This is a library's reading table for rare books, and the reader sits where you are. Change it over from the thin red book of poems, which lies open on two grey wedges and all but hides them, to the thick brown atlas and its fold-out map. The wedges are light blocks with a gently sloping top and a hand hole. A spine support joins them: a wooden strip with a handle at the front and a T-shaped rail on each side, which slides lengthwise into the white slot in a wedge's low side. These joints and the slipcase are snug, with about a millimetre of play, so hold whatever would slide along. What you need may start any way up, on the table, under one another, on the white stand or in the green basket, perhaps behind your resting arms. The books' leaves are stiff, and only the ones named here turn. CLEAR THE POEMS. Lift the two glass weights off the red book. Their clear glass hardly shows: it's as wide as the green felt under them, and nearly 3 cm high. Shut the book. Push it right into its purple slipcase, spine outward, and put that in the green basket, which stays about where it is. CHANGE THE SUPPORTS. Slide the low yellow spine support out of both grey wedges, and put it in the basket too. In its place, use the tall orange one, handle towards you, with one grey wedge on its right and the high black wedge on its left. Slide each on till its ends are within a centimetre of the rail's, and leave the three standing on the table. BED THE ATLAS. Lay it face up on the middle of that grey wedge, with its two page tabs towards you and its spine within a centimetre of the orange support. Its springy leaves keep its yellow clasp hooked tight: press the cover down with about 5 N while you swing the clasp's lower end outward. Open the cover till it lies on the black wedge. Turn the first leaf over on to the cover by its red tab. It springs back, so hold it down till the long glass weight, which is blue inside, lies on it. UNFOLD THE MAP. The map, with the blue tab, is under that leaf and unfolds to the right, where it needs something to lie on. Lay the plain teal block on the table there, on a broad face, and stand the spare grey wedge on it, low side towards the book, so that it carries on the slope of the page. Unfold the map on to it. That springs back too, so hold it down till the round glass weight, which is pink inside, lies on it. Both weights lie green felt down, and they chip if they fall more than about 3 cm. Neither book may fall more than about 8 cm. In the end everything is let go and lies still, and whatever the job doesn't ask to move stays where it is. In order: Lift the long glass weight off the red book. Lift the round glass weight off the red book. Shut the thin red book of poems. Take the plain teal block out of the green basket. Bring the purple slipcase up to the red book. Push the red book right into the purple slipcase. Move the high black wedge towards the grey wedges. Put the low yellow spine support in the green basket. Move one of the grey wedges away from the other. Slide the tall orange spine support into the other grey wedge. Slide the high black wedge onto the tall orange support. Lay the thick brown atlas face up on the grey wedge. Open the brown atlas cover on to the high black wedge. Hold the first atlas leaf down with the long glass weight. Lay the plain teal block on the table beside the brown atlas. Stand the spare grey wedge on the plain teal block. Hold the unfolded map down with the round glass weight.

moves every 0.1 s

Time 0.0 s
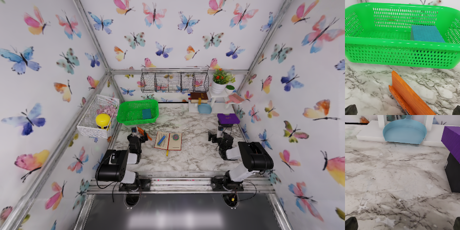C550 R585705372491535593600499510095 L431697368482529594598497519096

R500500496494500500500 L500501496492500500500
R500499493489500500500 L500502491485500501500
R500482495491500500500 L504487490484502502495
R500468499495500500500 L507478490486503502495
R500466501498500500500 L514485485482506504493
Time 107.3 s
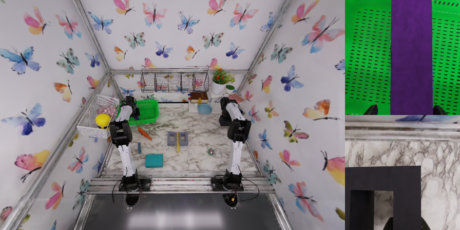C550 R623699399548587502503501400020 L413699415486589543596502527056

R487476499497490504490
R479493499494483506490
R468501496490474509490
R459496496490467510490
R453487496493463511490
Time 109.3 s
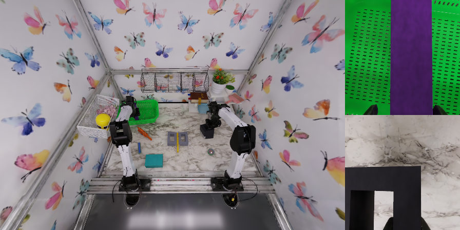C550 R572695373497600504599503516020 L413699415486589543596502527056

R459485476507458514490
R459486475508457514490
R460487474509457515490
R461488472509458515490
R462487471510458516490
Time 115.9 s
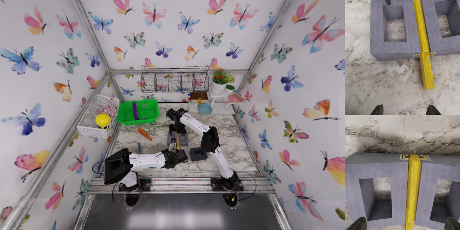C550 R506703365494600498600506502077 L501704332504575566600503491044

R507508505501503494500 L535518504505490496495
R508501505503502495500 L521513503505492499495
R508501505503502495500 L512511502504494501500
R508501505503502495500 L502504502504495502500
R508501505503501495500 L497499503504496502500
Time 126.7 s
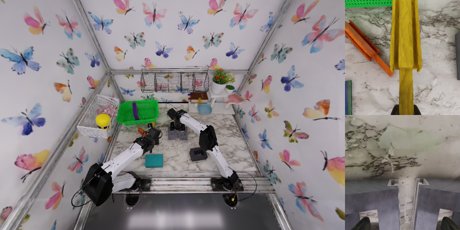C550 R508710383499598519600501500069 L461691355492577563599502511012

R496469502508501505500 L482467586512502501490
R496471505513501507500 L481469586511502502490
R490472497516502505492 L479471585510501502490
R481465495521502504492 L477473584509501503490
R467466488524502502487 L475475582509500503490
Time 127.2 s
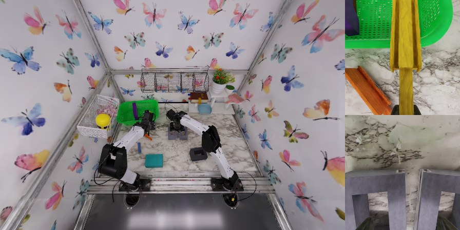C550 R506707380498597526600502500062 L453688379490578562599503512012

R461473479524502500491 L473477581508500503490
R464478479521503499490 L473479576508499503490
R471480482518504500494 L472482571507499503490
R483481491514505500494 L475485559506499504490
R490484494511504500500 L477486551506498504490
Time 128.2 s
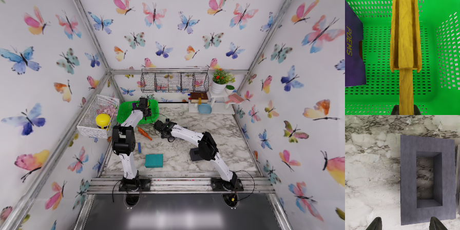C550 R489704366500589546600499503046 L442689410490580559599503513012

R502489506505502501500 L492517510490498494490
R502489505504502501500 L490513511489497494490
R501490503503501501500 L488512509488496495490
R501491502 L486512511488496498490
R500492501 L484513514488497500490
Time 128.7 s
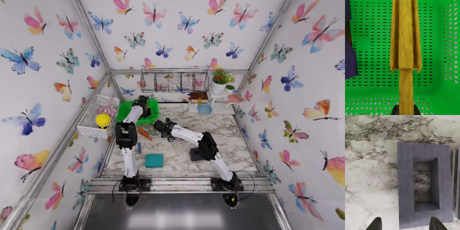C550 R489703367501587548600498501046 L441695411495590544599498514012

R500493500 L484516520492497501490
R500496500 L483520523496498502490
L485523520501498502490
R501502499 L488524519504498503490
R501503499 L489517516505499503490
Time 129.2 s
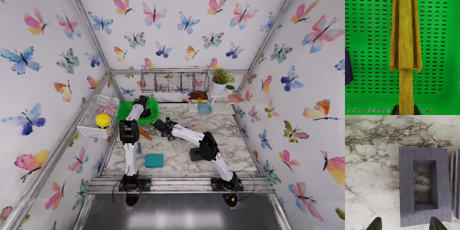C550 R489700368499587550600500501046 L439704414496594534599499516012

R501503499 L489513515505499503490
R501503499 L489511513504499503490
R500502499 L489510511503499503490
L489509510502499503520
L489509510502499503520
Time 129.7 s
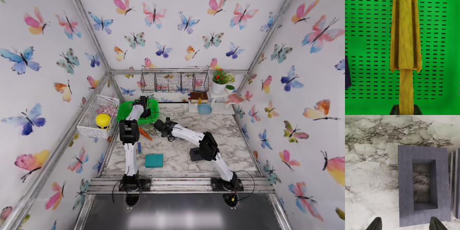C550 R489701367500587550600499501046 L439704415496593536599498516022

L489509509502499503517
L489509510502499503500
L490507509502499503500
L492504508502499503500
L495498506503499502500
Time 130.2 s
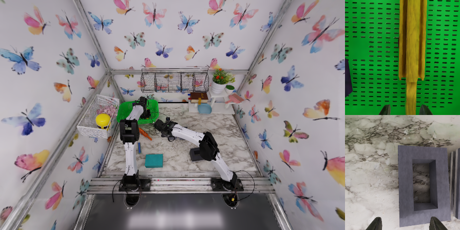C550 R489701367500587550600499501046 L437708416494593536599500516031

L498494505503499501500
L499494504
L500496501
L500496501
L500496501
L500496501
L500496501
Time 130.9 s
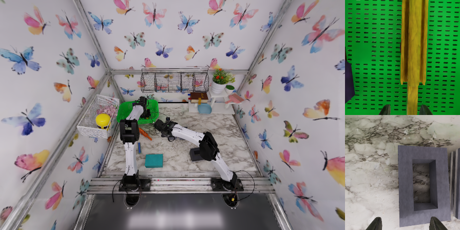C550 R489701367500587550600499501046 L437707418493592537599501517031

L500496500
L500498499
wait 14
R498508507501499502500
R495516513501498503500
R497521516501497503500
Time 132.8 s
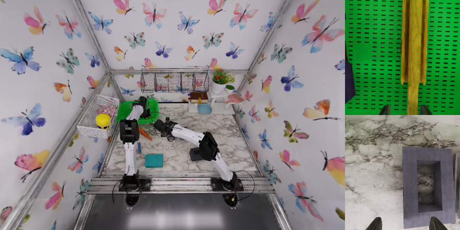C550 R488701368497586550600502503046 L436707418493593537599501517031

R501525516
R504527516 L501498500
R504525516 L501498501
R502524514
R501524513
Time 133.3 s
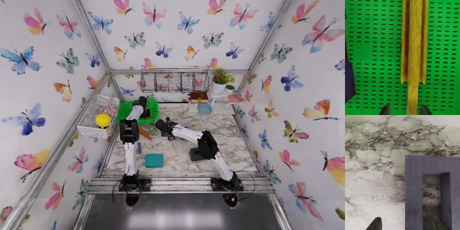C550 R488706372495586550600504504046 L437707417493593537599500517031

R502524512
R503524511
R504519510
R504517510
R505517509500500498500
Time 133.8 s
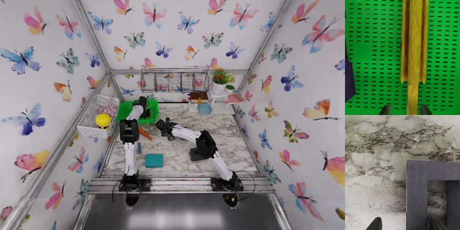C550 R487711375494586551600504504046 L437707417493593537599500517031

R505518507
R507520506498500497500
R507518506498500497500
R507514506
R506511506
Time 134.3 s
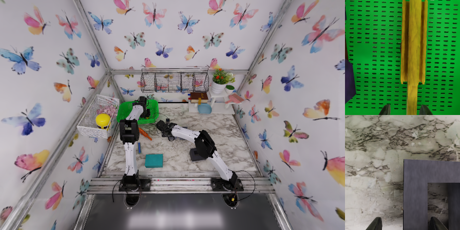C550 R488714375496587549600502504046 L437707418493592538599500517031

R505508505
R504508504500500499493
R504508504500500499493
R504508504500500499495
R505508504
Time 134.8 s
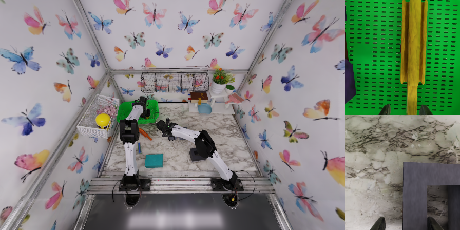C550 R488715376496587549600502505039 L437707418493592538599500517031

R504508502
R503507501
R501504499500500499493
R500501499500500499493
hold
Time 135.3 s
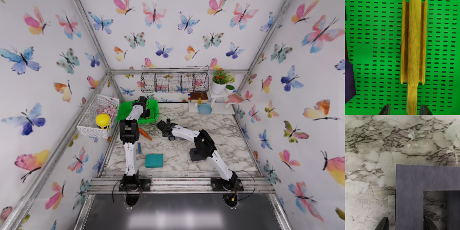C550 R489717376497587549600501504033 L437706418493592538599500517031

hold
hold
hold
R500498500500500500467
R500499500500501500467
R500499500500501500481
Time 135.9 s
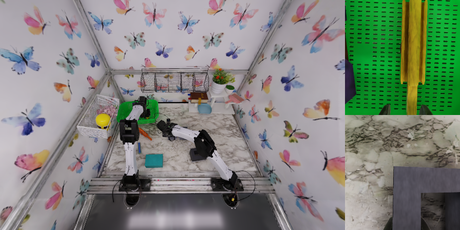C550 R489717376497587549600501504019 L437706418493592538599500517031

R500499500500500500481
R501499501500500500481
R500498500
R500499500
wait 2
R505486496498500498490
R509473492496500495490
R509455493497501496490
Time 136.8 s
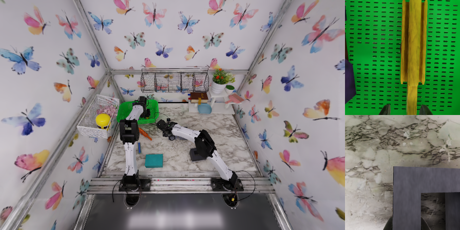C550 R490713376500588547600498504019 L437706418493592538599500517031

R507444496498501498490
R513451497500505499490
R520460497500508499490
R539477495501517498490
R553479496503524500490
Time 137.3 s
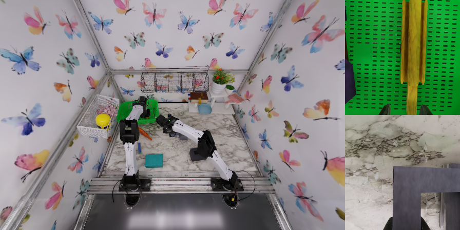C550 R495702374506589545600495497019 L437706418493592538599500517031

R570477497505531502490
R577472498506535503490
R577472498507537503490
R575476496507537503490
R576482492506536501490
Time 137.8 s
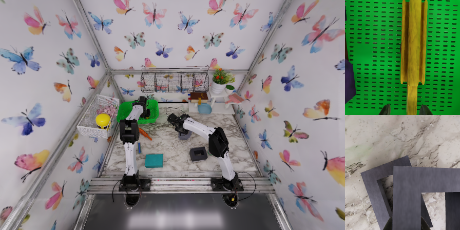C550 R521699373523588541592494461020 L437706418493592538599500517031

R577485489505536501490
R577484490505536501490
R577484490505536500490
R577484489505536500490
R577486487504535499490
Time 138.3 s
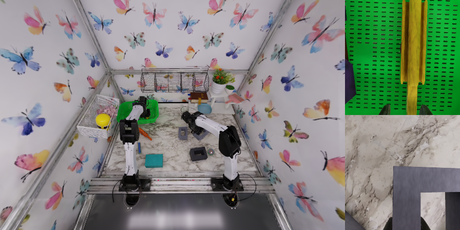C550 R551697372539588528565495424020 L437706418493592538599500517031

R577486486504535498490
R576487486504534498490
R574488486504533498490
R571489487503532498490
R560494492505528499490
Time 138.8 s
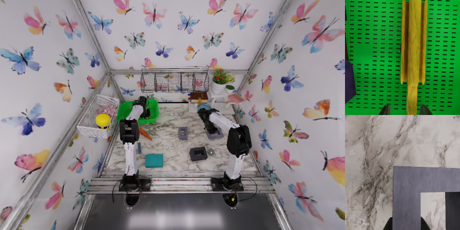C550 R583696370548588508521498402020 L437706418493592538599500517031

R550500497507523499490
R533516498507515499490
R520530501508510499490
R509535501506505499490
R505535502505503499490
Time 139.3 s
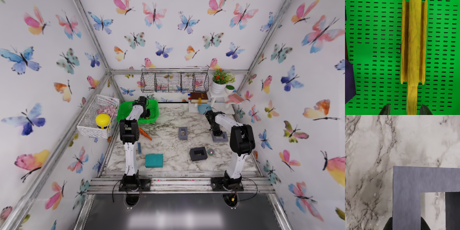C550 R595706368549587503503501400020 L437706418493592538599500517031

R503531501503501499490
R504528498501501498490
R504519496499501498490
R504512494
R505506494
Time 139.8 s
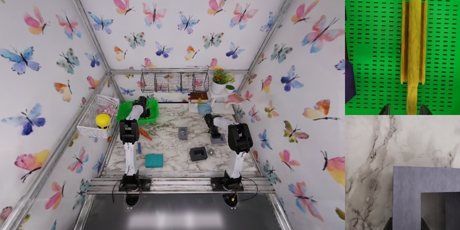C550 R594715368549587503503501400020 L437706418493592538599500517031

R505503493
R504501495499501498527
R504500495499501498527
R505500495499501498523
R504500495
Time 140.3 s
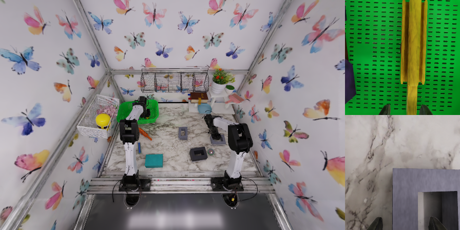C550 R595715368549587502503501400045 L437706418493592538599500517031

R504500495
R502499497
R501499498
hold
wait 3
R495487495497500500500 L501490491498500501500
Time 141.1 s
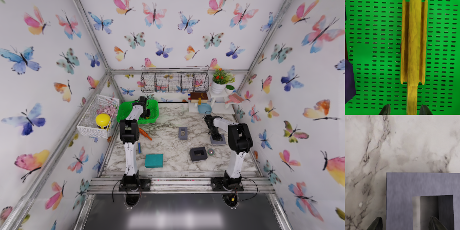C550 R596716367550586501502500400045 L437707418493592538599500517031

R491475490495500499500 L501480482496500501500
R485465492496500499500 L501470479
R480460496 L499458480500499501500
R478459498 L500450485509496503500
R479461498501500501500 L501445489516493505500
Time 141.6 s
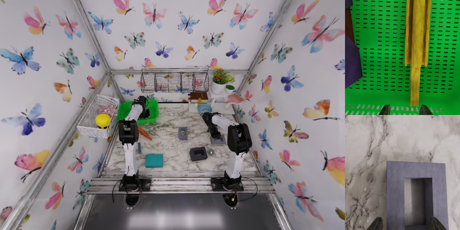C550 R591705366552586498502497400045 L436702412492594534598502519031

R482469501502500501500 L505456479520487509500
R484477503503500502500 L508467473522482511500
R488485503503500502500 L511477457523477513500
R492490502 L511476450525473514500
R493493501 L512477438524471515500
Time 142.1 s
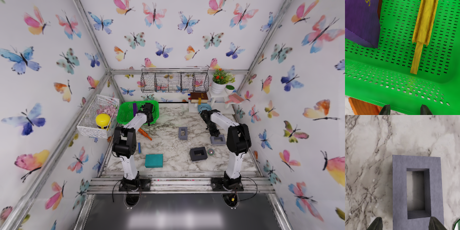C550 R588700367552585500501499400045 L443696394471583548592511537031

R494493501 L513481430523470516500
R493493501 L510480436524471516500
R493493502 L506479439524472515500
R494493502 L502480447522475513500
R495495502 L499482451520477512500
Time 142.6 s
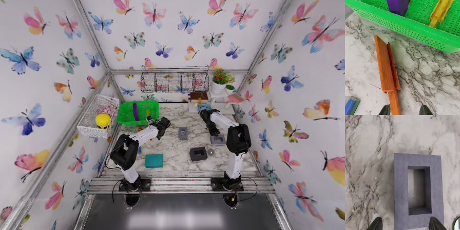C550 R587699367552586501502500400045 L454694372449567553579514559031

R497497500 L499490458519479509500
L500499463519481507500
L502521474517485504500
L503537482515488501500
L497543489511492501506
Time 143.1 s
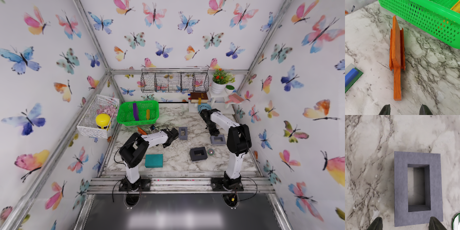C550 R586698367550586501502500400045 L460701360437555554566502575032

L495541495508495501506
L493527496505498503500
L492517496502499505500
L492505496501500506500
L491499495501501506500
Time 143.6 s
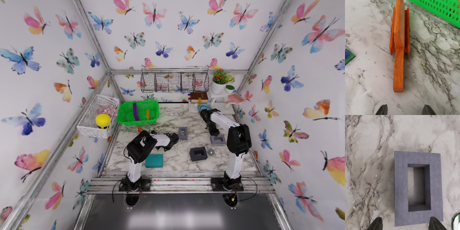C550 R586698367550586501502500400045 L460713360435555553563500578036

L491496495501501506500
L491495495500501506500
L491494495500501506500
L491494495500501507500
L492494495500501506500
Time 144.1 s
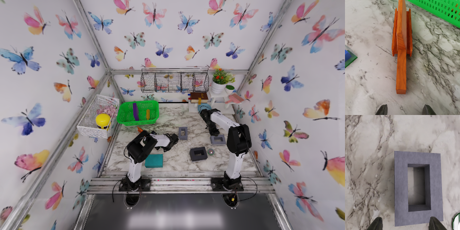C550 R586698367550586501502500400045 L459713359434553553563500577036

L495494497500501504500
L497495498
L499496498
L500496499
L500497500
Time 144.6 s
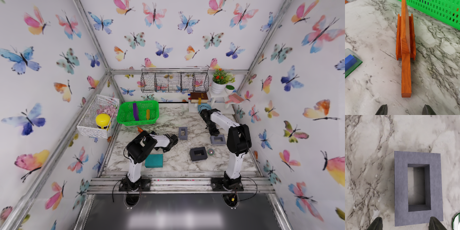C550 R586698367550586501502500400045 L458712358433551554564502577036

hold
hold
hold
hold
R488503504501490500500 L498507508502500497500
R475505508503481500500 L496513516505500495500
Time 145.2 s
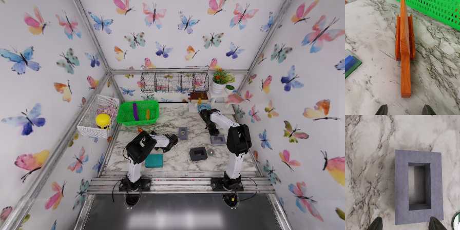C550 R584698368550587503505501400045 L458712359434551555565502576037

R461505509503471501500 L494514518505501495500
R456503508503465500500 L491512518504500496500
R456500508503463500500 L491510517503500498500
R457500508503463499500 L492509516
R457500509503462499500 L492509514501500499500
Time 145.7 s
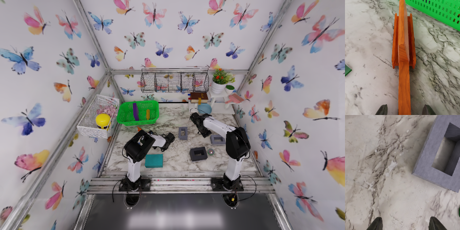C550 R565700368542588524546503411045 L453716363435551556564499577037

R456500509503462498500 L491510512
R455500509503462499500 L492510509499500500500
R454500508503461499500 L493510506498500501500
R453500507503461499500 L496508505
R451500507502461500500 L498508504
